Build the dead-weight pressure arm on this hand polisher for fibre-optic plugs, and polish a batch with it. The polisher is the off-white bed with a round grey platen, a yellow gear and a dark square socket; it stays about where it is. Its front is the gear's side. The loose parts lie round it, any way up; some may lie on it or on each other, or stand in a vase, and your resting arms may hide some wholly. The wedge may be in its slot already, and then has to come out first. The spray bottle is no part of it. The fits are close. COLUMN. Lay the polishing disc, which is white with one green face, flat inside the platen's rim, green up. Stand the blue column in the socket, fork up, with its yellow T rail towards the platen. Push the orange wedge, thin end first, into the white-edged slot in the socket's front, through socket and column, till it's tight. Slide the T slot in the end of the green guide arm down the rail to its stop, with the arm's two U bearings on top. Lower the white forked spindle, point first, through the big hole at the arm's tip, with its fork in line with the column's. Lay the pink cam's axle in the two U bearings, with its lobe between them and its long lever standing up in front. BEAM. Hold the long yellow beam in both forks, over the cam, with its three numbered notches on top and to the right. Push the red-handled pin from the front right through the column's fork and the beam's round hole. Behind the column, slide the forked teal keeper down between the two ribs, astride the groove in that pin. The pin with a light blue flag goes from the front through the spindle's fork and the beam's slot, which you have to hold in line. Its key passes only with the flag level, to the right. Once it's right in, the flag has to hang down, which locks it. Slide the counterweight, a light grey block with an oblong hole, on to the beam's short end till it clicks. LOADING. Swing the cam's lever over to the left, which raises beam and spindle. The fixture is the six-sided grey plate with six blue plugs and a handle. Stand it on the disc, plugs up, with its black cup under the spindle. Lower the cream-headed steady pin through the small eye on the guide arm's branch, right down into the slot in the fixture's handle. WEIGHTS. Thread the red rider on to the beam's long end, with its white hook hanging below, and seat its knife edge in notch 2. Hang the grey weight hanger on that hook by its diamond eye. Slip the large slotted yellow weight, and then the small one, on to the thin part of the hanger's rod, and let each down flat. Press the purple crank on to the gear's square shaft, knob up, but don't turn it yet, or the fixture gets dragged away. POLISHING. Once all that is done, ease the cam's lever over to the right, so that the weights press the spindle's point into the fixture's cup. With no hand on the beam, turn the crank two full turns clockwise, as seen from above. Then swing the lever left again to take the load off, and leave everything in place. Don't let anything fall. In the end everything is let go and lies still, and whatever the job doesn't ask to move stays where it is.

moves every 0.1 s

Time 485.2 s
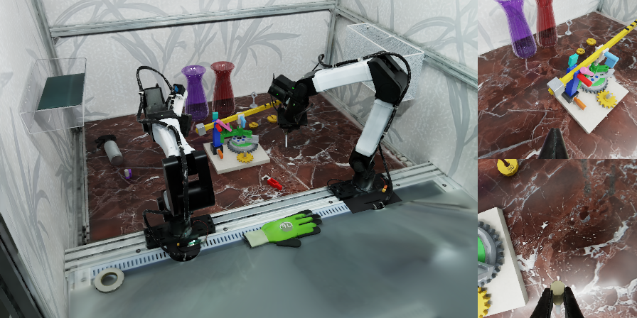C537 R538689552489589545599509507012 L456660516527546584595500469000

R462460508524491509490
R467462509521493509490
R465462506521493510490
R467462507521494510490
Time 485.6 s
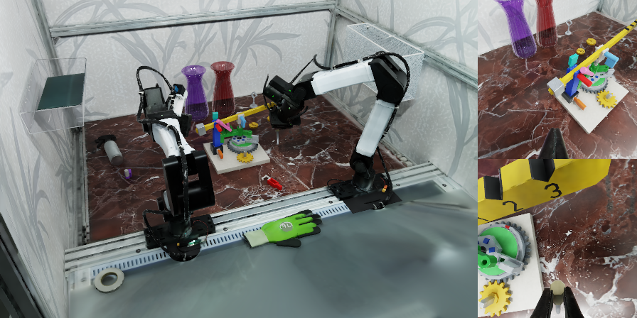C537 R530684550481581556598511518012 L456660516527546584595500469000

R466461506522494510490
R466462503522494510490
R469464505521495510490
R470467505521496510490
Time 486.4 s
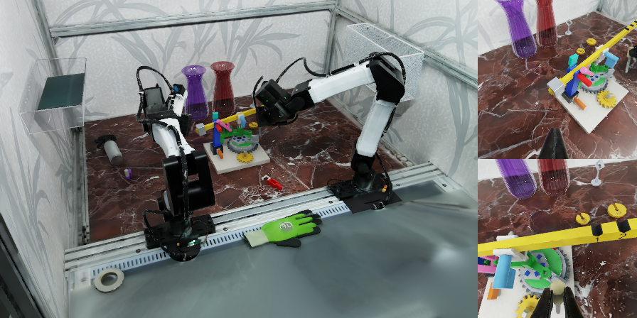C537 R514675548464559573593512535012 L456660516527546584595500469000

R481481510518501506490
R483481510518501506490
R485482511518502506490
R486481510518503506490
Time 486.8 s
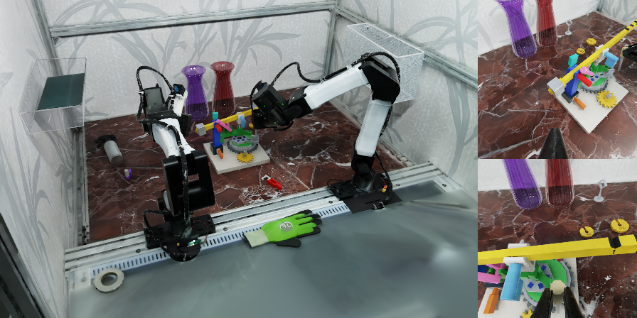C537 R511675549463549579592508538012 L456660516527546584595500469000

R487480509517503506490
R488480508517504506490
R491481508516504506490
R492482507516505506490
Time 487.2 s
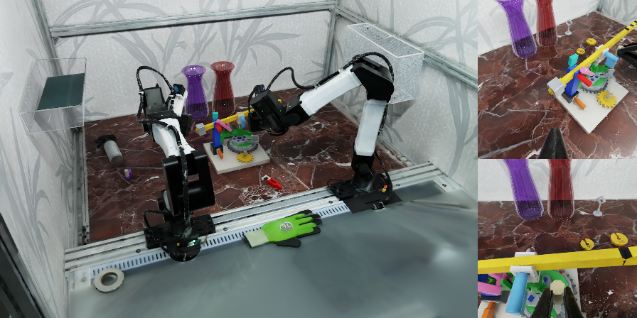C537 R508675551463538585592503538012 L456660516527546584595500469000

R494485506513504506490
R495487504511504506490
R496490504509504506490
R496490503507503506490
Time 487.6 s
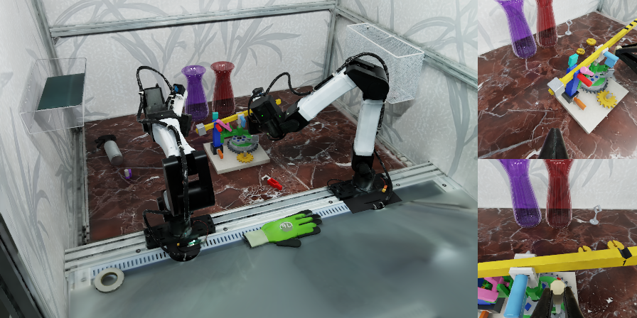C537 R508675551465531588593500537012 L456660516527546584595500469000

R496490503505502506490
R496491502503501506490
R495491502503501506490
R495491502503501505490
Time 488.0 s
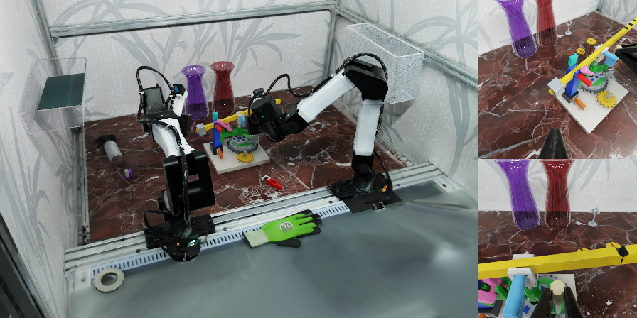C537 R508675551466529589593500536012 L456660516527546584595500469000

R495491502502501505490
R496491501502501505490
R496492500501500505490
R496493500501500504490
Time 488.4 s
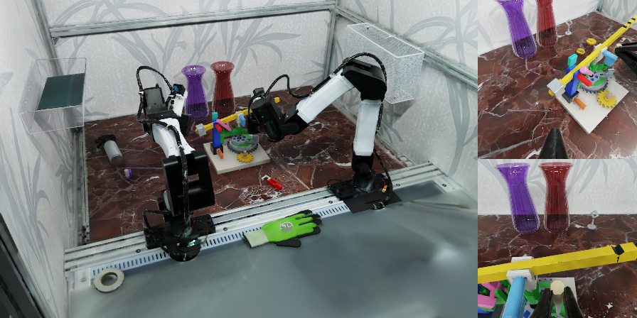C537 R507674552466526590594502535012 L456660516527546584595500469000

R496495499500499503490
R498498499
hold
hold
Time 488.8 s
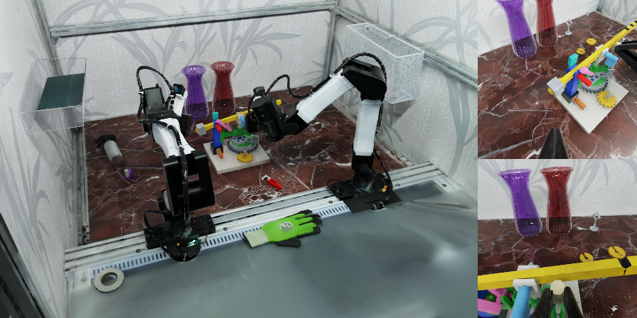C537 R507673552465525590593504535012 L456660516527546584595500469000

hold
hold
hold
hold
hold
